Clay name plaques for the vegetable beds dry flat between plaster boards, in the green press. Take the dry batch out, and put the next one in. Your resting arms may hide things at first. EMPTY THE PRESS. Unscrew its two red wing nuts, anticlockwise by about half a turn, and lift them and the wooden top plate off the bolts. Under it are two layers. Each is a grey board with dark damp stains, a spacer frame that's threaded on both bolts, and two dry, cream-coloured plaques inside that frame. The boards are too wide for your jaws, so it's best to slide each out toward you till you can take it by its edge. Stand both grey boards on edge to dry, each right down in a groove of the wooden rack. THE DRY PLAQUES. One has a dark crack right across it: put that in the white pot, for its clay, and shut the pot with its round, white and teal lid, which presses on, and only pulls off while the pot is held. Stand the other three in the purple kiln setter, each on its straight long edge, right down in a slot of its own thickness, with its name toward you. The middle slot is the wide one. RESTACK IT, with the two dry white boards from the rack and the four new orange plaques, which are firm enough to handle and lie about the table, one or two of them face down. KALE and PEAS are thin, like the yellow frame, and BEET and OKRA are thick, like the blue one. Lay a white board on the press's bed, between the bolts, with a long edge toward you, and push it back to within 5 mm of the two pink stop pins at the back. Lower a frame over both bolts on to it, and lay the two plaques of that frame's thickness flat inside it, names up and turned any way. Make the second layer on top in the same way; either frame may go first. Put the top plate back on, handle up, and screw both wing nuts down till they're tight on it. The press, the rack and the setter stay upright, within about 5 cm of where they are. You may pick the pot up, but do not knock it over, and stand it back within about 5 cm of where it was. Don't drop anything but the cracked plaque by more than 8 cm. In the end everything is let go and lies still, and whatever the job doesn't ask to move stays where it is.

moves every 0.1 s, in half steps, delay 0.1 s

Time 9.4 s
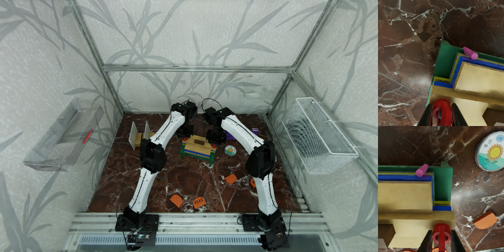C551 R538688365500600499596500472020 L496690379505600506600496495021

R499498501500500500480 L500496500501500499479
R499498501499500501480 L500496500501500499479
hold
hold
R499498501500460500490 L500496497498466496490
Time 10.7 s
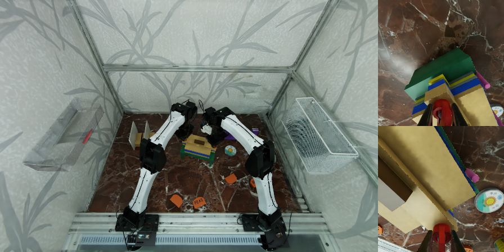C551 R539688365501600498573500568020 L496690379505600508565491575021

R499496501501352501490 L501494501495368488490
R500496500501392501490 L501494501497404489490
R500496500501432501490 L503494503498436493490
R499498501501466501490 L504496501498464493490
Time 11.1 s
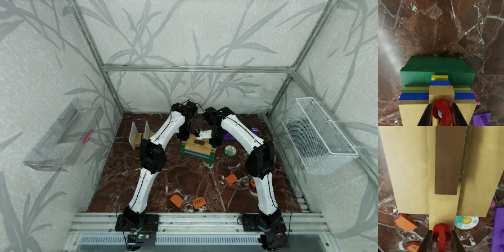C551 R539688365502600499520501598020 L496689378503600508518491598021

R499498501501482501490 L506496500500480494490
R499498499501490501490 L504496501501490496490
L506496500501494496490
L504496501
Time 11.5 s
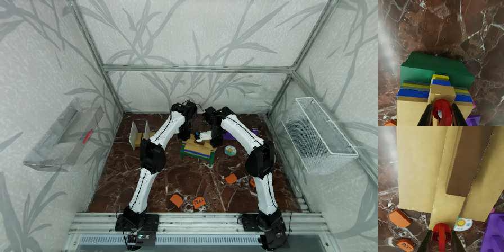C551 R539688366502600499509501600020 L496689378503600508506491599021

L504496501
L504496501
L506496500
L504496498
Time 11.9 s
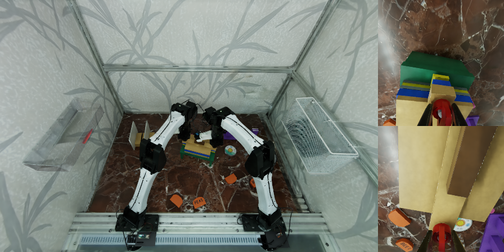C551 R539688366502600499508501600020 L496689378504600508505491600021

L503496500
hold
hold
hold
hold
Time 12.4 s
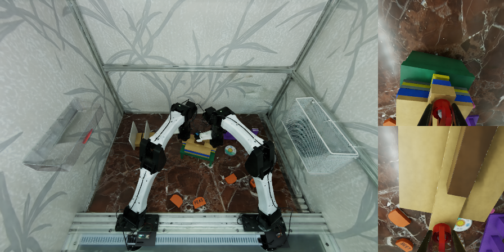C551 R539688366502600499508501600020 L496689378504600508505492600021

hold
hold
hold
hold
